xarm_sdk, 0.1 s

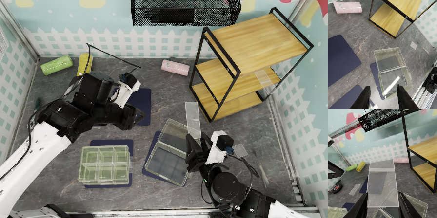R 223 -127 260, 95 28 -12, 23 -91 -33, 43. L 304 50 261, 35 -63 -70, -61 -72 34, 40. Camera -5 -3 863, 47 -5 -88, -2 -100 4
right.set_servo_cartesian([222.6, -127.4, 260.5, -109.3, -69.3, -55.3])
right.set_gripper_position(395)
left.set_servo_cartesian([303.9, 50.1, 261.0, 154.2, -39.3, -23.4])
left.set_gripper_position(369)

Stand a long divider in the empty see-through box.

right.set_servo_cartesian([232.5, -102.2, 309.1, -84.9, -56.8, -83.7])
right.set_gripper_position(0)
left.set_servo_cartesian([323.9, 24.8, 282.3, 149.2, -38.0, -15.1])
left.set_gripper_position(366)
